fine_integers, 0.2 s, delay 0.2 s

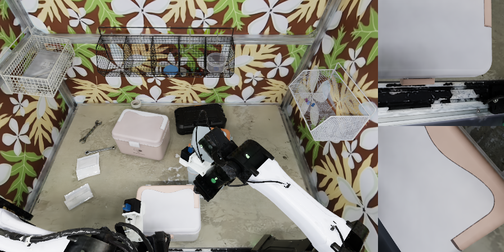R 156 -82 240, -2 48 -88, 74 -58 -34, 0. L 18 30 256, 48 -32 -82, 2 -93 38, 75. Camera -106 -59 876, 63 0 -78, 0 -100 0
15605,-8209,23972,-24300,-10866,-2575,0,1806,3029,25590,26844,1554,6754,7506

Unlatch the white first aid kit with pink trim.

14810,-8441,24038,-24013,-11005,-2338,0,2306,4086,25379,27103,1610,7350,7528
